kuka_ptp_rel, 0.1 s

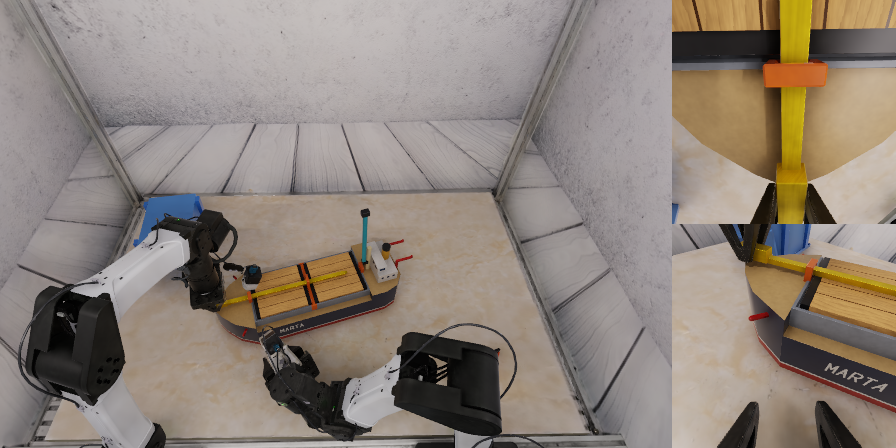R joints 76 104 38 35 35 16, 196 77 62, 73 53 -43, 61 -79 6, 43. L joints -16 100 79 -70 0 58, 303 220 103, 0 1 -100, -96 -27 0, 16. Camera -136 -49 865, 66 -1 -75, -2 -100 -1

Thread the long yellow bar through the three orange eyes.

R: GRIP(42.9)
L: PTP_REL {A1 -0.91, A2 0.91, A3 1.10, A4 -0.24, A5 0.02, A6 -0.91}
L: GRIP(0.0)
